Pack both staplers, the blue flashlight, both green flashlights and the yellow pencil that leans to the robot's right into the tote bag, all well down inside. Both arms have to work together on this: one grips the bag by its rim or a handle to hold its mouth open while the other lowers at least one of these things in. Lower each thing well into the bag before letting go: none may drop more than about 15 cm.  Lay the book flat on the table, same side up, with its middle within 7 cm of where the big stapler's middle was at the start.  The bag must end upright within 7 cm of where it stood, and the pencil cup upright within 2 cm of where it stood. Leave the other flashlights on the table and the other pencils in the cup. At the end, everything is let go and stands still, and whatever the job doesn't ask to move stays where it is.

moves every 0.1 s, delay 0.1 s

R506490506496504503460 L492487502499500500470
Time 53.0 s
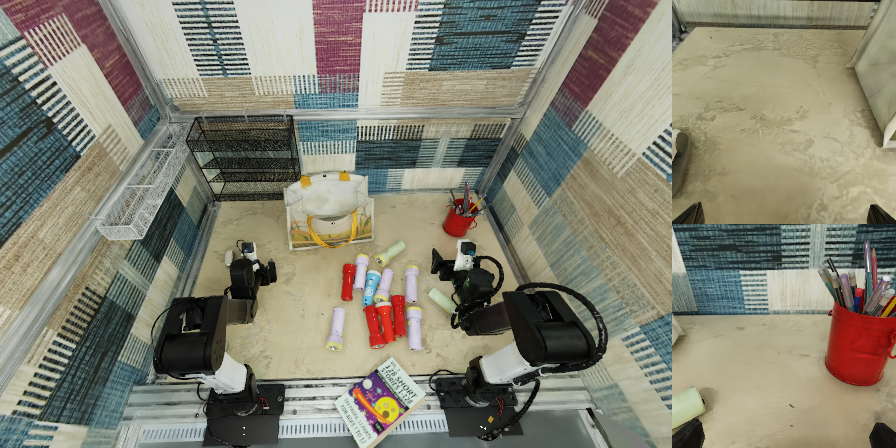C551 R585690378495517598600504504092 L429704379493546589600502506092

R511481513492509505460 L485474505499500500470
R518467522488514508460 L471463511491500499484
R524466525483519511470 L461455517485500498500
R531479526475523514479 L459473515473501496500
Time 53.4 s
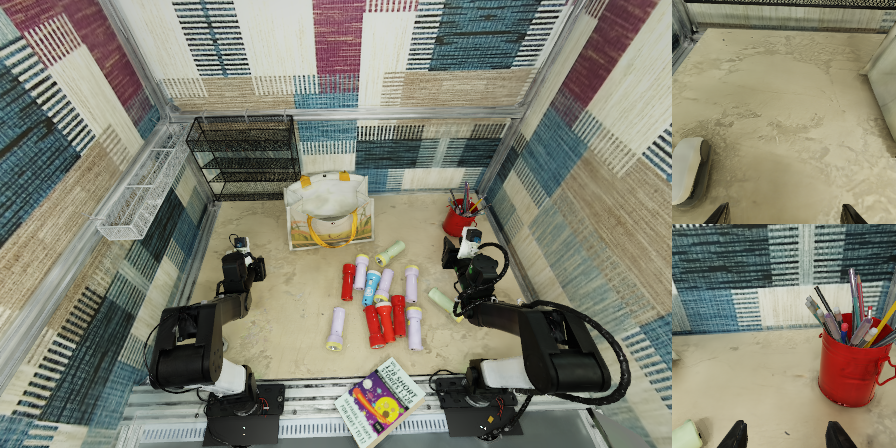C551 R588678384501517599600508498037 L422697382491549587600502509062

R535490526469526516493 L463500505461502494500
R541499528467527517500 L468528497451502492500
R545506530466528517500 L470543490445501490500
R548518529466528516500 L476541484449501490500
